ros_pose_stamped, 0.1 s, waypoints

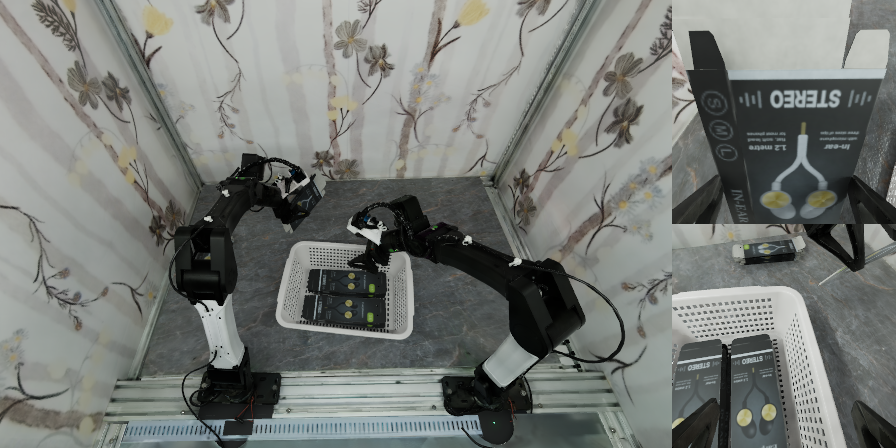R 318 12 166, 18 79 -58, 97 -23 -1, 94. L 482 180 168, 38 -68 -63, -90 -42 -9, 90. Camera -155 44 883, 61 3 -79, 2 -100 -2
right_pose: {position: {x: 0.3175, y: 0.0119, z: 0.1657}, orientation: {x: -0.698, y: -0.551, z: -0.355, w: 0.287}}
right_gripper: {position: 0.0940}
left_pose: {position: {x: 0.4815, y: 0.1803, z: 0.1682}, orientation: {x: 0.752, y: -0.499, z: 0.383, w: 0.197}}
left_gripper: {position: 0.0897}

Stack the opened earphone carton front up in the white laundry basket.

right_pose: {position: {x: 0.3471, y: 0.0199, z: 0.1890}, orientation: {x: -0.641, y: -0.520, z: -0.424, w: 0.372}}
right_gripper: {position: 0.0950}
left_pose: {position: {x: 0.4869, y: 0.1375, z: 0.2110}, orientation: {x: 0.687, y: -0.479, z: 0.483, w: 0.256}}
left_gripper: {position: 0.0871}
